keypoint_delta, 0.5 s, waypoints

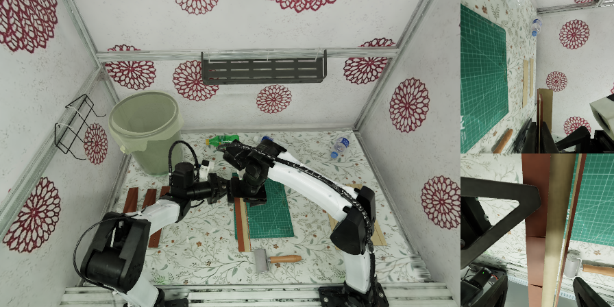R 22 684 367, -24 97 -3, 97 24 7, 70. L -5 702 443, 91 25 32, 26 -97 1, 4. Camera 878, -1 77 64, 100 2 0

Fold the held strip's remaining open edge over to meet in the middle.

R501504497501498504491499504 L500500500499504500501496500
